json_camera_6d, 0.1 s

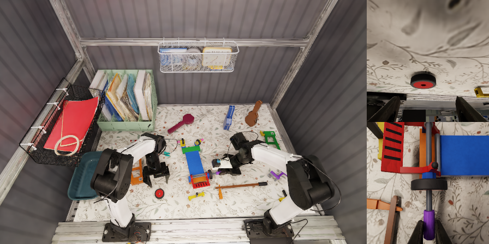R 189 251 878, -53 60 60, -18 -77 61, 13. L -119 292 842, 12 89 43, 97 -20 14, 70. Camera 894, 0 -63 -78
{"right": {"position": [0.189, 0.251, 0.878], "rotation": [-0.828, -0.218, -0.516, -0.181, -0.768, 0.614], "gripper": 0.013}, "left": {"position": [-0.119, 0.292, 0.842], "rotation": [-0.208, -0.405, 0.890, 0.971, -0.198, 0.136], "gripper": 0.070}}

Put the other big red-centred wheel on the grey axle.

{"right": {"position": [0.191, 0.250, 0.879], "rotation": [-0.829, -0.218, -0.514, -0.177, -0.770, 0.613], "gripper": 0.000}, "left": {"position": [-0.123, 0.304, 0.832], "rotation": [-0.215, -0.340, 0.916, 0.969, -0.194, 0.155], "gripper": 0.070}}
